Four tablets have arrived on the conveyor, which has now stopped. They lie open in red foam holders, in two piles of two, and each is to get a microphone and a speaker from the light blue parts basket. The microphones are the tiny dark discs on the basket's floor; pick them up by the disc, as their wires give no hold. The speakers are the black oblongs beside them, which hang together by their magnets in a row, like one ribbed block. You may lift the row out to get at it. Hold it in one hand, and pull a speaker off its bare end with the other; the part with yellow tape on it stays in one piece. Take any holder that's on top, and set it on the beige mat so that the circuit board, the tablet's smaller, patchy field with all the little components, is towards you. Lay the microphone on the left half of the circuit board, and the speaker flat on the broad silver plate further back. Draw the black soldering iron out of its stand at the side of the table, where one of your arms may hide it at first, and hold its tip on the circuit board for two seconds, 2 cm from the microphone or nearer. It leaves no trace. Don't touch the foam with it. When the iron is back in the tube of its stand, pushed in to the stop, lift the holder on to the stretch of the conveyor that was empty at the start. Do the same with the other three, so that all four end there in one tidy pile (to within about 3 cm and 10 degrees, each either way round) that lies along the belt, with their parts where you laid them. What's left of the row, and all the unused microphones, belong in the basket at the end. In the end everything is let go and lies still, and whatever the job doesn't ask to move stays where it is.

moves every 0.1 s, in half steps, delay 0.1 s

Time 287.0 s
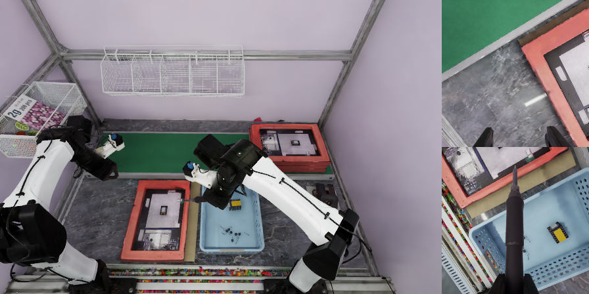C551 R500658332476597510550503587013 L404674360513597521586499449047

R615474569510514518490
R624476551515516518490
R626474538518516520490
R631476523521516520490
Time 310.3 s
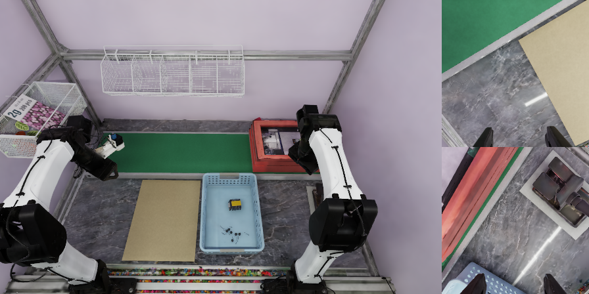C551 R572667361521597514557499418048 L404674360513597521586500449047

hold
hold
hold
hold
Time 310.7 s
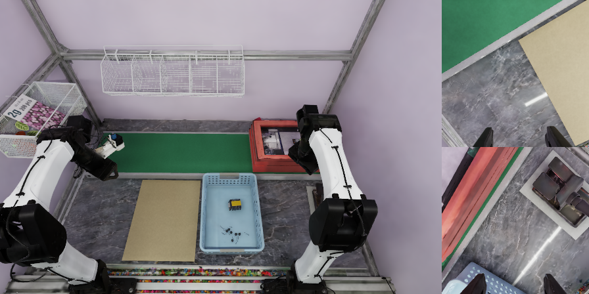C551 R572667361521597514557499418048 L404674360513597521586500449047

done
